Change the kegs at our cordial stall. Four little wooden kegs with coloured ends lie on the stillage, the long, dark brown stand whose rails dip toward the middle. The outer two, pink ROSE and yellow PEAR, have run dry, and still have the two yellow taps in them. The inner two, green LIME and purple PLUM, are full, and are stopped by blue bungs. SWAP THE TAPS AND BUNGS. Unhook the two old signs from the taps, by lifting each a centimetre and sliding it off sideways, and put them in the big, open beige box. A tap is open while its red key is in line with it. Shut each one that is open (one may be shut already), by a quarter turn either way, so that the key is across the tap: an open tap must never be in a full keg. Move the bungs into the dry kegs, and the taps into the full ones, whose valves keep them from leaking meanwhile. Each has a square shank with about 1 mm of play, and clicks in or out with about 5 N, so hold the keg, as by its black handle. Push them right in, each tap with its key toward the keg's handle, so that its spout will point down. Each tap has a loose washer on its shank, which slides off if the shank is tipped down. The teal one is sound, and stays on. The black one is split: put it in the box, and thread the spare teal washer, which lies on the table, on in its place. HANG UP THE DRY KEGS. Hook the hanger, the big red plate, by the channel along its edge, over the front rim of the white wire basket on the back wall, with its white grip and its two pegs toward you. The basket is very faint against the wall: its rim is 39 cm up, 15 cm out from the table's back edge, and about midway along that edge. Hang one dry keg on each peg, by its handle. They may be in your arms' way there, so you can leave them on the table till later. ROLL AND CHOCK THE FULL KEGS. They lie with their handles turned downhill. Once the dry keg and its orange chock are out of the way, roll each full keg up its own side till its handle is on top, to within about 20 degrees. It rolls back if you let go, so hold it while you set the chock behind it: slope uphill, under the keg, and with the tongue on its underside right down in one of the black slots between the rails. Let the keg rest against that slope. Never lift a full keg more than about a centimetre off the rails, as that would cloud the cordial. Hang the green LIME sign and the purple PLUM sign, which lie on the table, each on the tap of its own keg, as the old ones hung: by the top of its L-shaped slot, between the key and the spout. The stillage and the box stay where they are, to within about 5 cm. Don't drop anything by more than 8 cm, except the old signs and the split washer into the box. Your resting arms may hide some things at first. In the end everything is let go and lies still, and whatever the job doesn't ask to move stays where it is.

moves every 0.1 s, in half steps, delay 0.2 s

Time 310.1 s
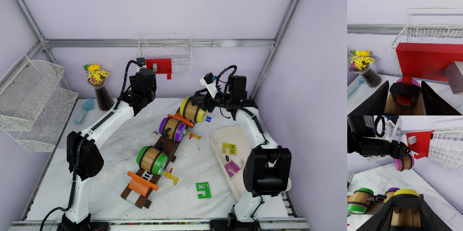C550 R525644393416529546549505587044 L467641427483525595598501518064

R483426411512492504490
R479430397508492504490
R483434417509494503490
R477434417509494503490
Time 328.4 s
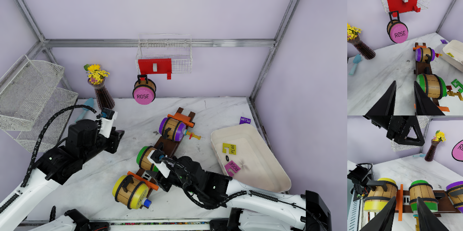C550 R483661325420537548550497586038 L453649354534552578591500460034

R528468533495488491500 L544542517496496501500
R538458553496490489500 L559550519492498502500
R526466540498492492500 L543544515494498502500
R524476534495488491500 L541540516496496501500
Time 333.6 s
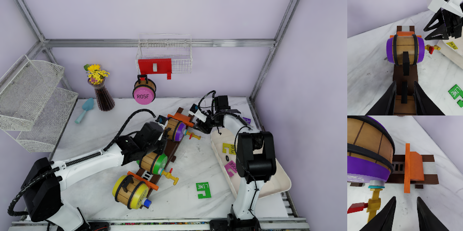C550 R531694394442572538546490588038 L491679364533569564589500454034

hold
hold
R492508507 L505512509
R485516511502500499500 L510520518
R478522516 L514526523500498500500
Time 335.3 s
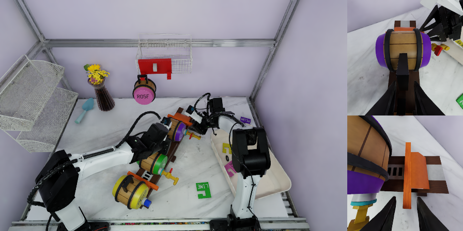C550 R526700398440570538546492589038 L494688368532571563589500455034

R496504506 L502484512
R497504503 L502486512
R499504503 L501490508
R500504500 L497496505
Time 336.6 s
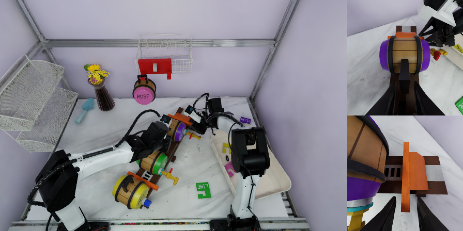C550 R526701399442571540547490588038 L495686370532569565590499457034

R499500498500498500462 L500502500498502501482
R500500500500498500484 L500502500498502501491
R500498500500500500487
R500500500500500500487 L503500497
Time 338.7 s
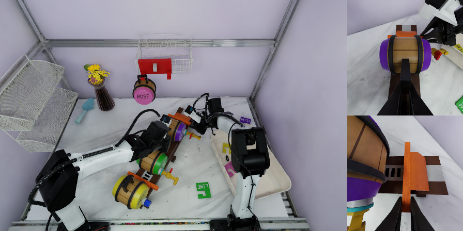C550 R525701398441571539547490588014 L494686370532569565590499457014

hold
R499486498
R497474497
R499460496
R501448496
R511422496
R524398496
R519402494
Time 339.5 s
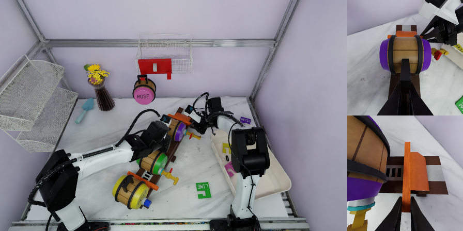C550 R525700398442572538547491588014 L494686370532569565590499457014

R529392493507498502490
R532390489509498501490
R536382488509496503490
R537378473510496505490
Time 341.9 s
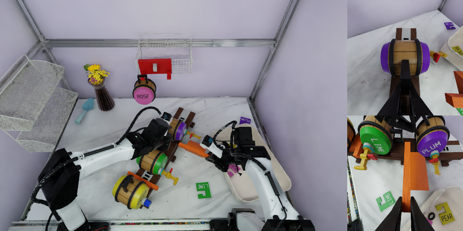C550 R538685341442573535546494588014 L496684373532569565590500456014

R495530518509502503490 L525462544509502495500
R495504525511502503490 L526464542507502496500
R497478528516500503490 L526466542507502496500
R497476524515500501490 L526466542507504496500
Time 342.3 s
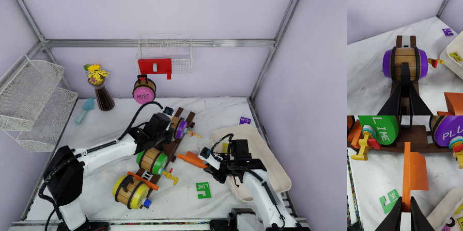C550 R537695336442574533546497589014 L498680378533566568590499456014

R495478518511500503490 L526468542507504496500
R497480516511500503490 L528470541507504496500
R496482514509500501490 L529472543507504496500
R497484509507500502490 L529474545507504496500
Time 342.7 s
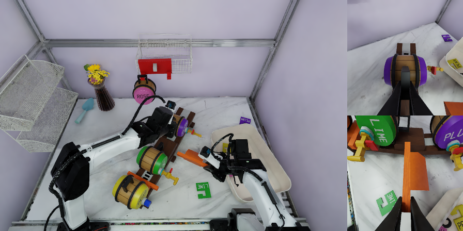C550 R537694337442573536546494588014 L501677385534563570590499456014

R496486508 L529476545507504496500
R497488505 L531476544507506496500
R497490505 L531480544507506496500
R499494503 L531482544507506496500
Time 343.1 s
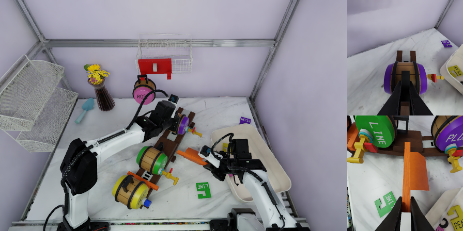C550 R537693339441572538547491588014 L505674393536559572590499456014

L533484544507506496500
L533486544507504496500
L533488544507504496500
L531488544507504496500
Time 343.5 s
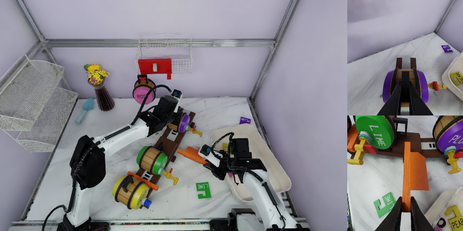C550 R537692339441571539547491588014 L509673401537556574589500455014

L522488529503504497500
L521490525503504495500
L518490523503504495500
L521490527504504494500
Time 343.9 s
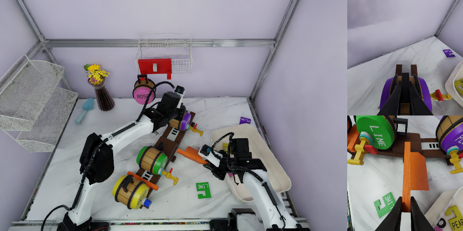C550 R537692339441571539547491588014 L512673407537554575589501455014

L519490519504504494500
L518488515503504495500
L518490517503504495500
L519490519504504494500
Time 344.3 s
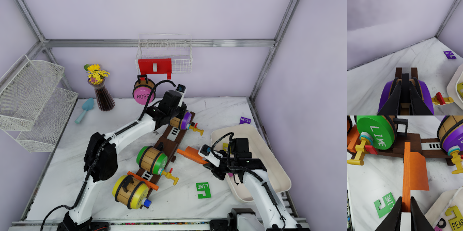C550 R537692339441571539547491588014 L514674410538553576589501455014

L519490519504504494500
L518490517504504494500
L518488515504504494500
L516488510503504495500
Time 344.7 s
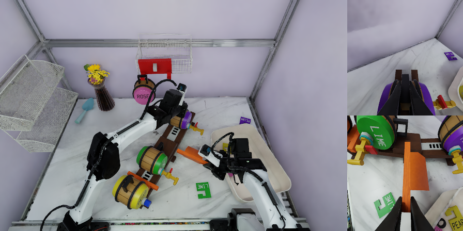C550 R537692339441571539547491588014 L515674413538552576589501455014

L513486506
L510486505
L509486503
L509486501
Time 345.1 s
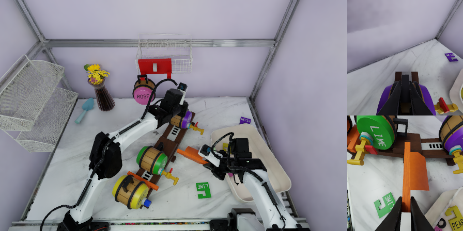C550 R537692339441571539547491588014 L516674414539552576589501455014

L511486501
L509486501
L509486501
L507486502
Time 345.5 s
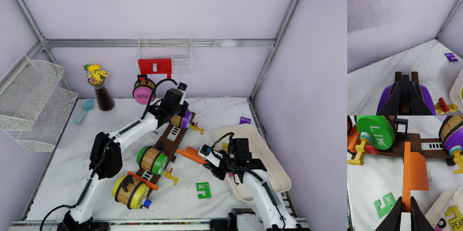C550 R537692339441571539547491588014 L516674414539552576589500454014

L504486501
L504486501
L504486501
L504486501
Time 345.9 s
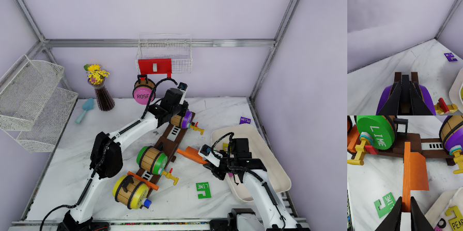C550 R537692339441571539547491588014 L516674414540552575589500454014

L504488501
L503488501
L503488501
L503488501
L503488501
L503488501
L503488501
L503488501
L503490501
L503490501
L503490501
L503490501
R487496525 L503490501
R473494553 L501490502
R474492555 L501490502
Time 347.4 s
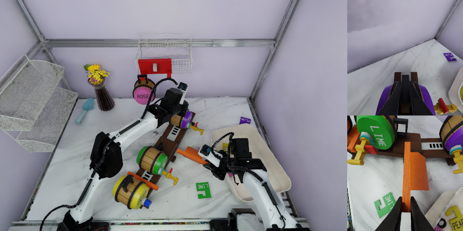C550 R537692339441571538547491588014 L516674414540552575588500453014

R474490568505504496490 L501490502
R472488576509506495490 L501490502
R478490566507506496490 L501490502
R472492570507508496490 L501490502
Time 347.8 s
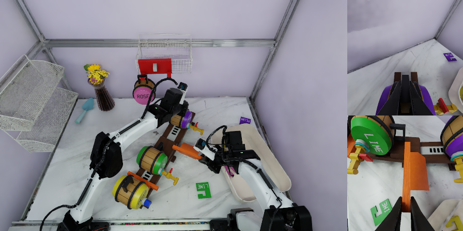C550 R531691347439572534543494590014 L516674414540552575588500453014

R464494571507508496490 L503490501
R469494559507506496490 L501492502
R466496557508508498490 L503492501
R461496555508508498490 L502492499
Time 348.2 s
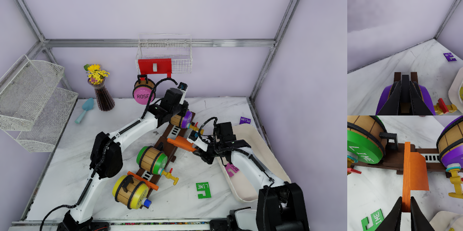C550 R525691355439572534543493590014 L516674414540552575588500453014

R444498560508508498490 L502492499
R438500562508508498490 L502492499
R451504562508510498490 L502492499
R464506564508510498490 L502492499
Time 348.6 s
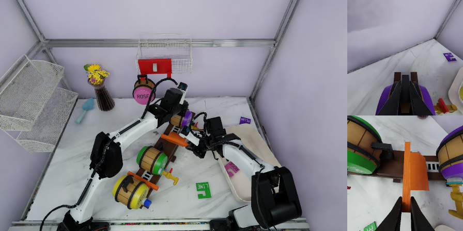C550 R517691361440572534542493590014 L516674414540552575588500453014

R483504552508510498490 L502492499
R498508547508510498490 L502492499
R507510542508508498490 L500492500
R510510537508506498490 L501494502
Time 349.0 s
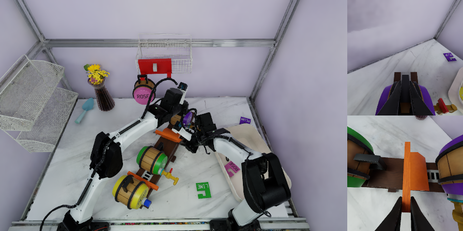C550 R511693368440573534543493590014 L516674414540552575588500453014

R511510534508506498490 L501494502
R513506534508506499490 L500494500
R514506535510504499490 L500494500
R511504532510504499490 L500494500
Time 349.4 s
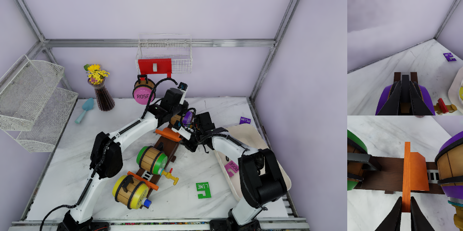C550 R511696370441573534544494590014 L516674414540552575588500453014

R509504529508502499490 L500494500
R507502527508502499490 L500494500
R509504529508502499490 L500494500
R508504525508500499490 L498496501
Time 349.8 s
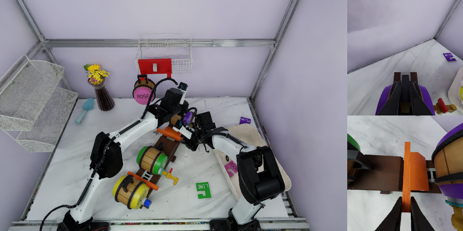C550 R513698373442573535545493589014 L516674414541552575588500453014

R505500522508500499490 L498496501
R504496518508500499490 L498496501
R501494516509500501490
R501494516507500502490
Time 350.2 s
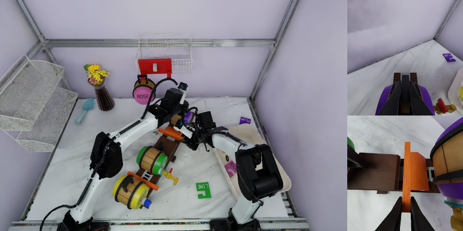C550 R514699374442573536545493589014 L517674414541551575588499453014

R502496514506500500490
R502498512
R501498508
R502500506
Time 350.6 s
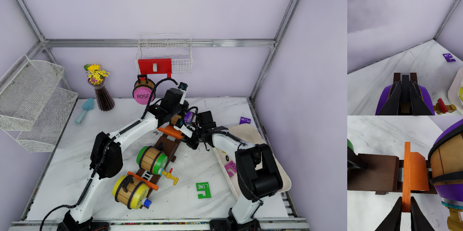C550 R514698376442572537545491589014 L517674414541551575588499453014

hold
hold
hold
hold
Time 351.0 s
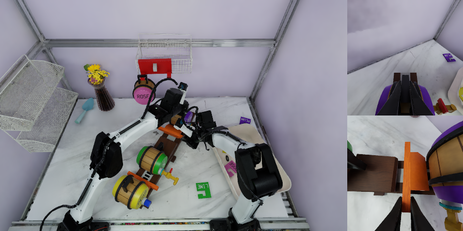C550 R514698376441572538545490589014 L517674414541551575588499453014

R503504503500502500490
R506508506
R507510508503502501490
R508512510
R508510510503500503490
R508512510506500504490
R506508506506500504490
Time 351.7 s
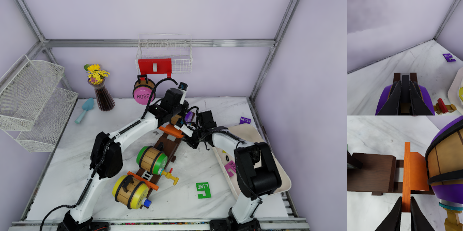C550 R514699378442572538545490589014 L517674414541551575588499453014

R503504503
hold
hold
hold
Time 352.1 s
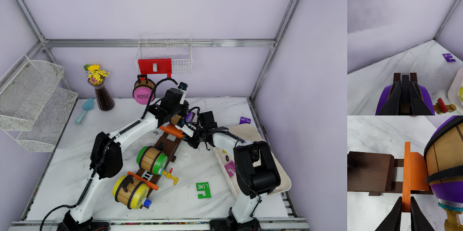C550 R515700378441571538546490588014 L517674414541551575588499453014

hold
hold
hold
hold
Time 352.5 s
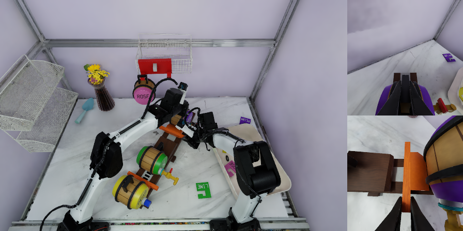C550 R515701379440570539546489588014 L517674414541551575588499453014

hold
R502504499497500499490
R502508499
R501512497
R501516497496500499490
R501522497493500498490
R501526496493500498490
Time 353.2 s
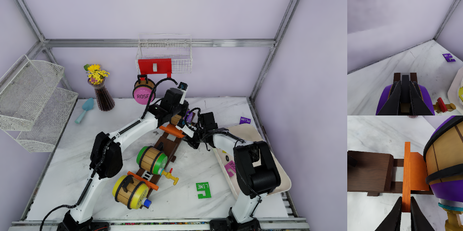C550 R515701379440570540546489588014 L517674414541551575588499453014

R500522494493500498490
R500522494493500498490
R500522494493500498490
R500520494493500498490
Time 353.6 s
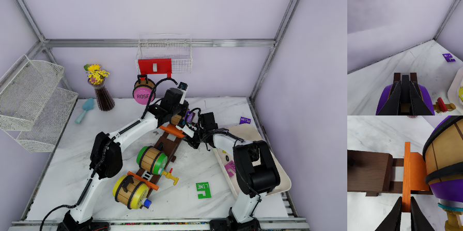C550 R515701379440569540546489588014 L517674414541551575588499453014

R499522492493500498490
R499520492493500498490
R499520492493500498490
R501520491492500496490
R501520491492502496490
R503518491492502496490
R505518490492502496490
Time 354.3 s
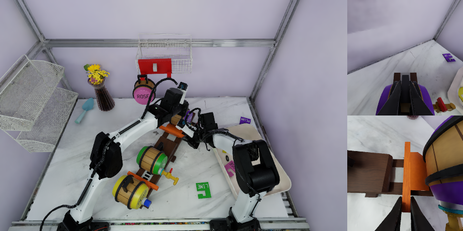C550 R515702380439568540545489589014 L517674414541551575588499453014

R505514490492502494490
R503508491492502496490
R503504491492502496490
R506498492494502496490
R503494491494502496490
R503488491494504496490
R506488492494504496490
R506488492494504496490
R506490492494504496490
R506490492494504496490
R506490492494502496490
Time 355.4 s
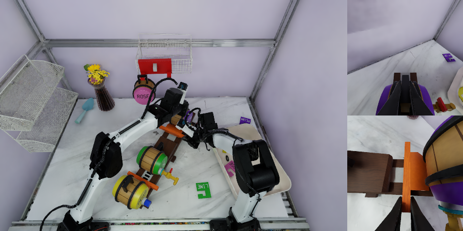C550 R515702380439569540545489589014 L517674414541551575588499453014

R504490492494502496490
R504490492
R504492492
R502492493
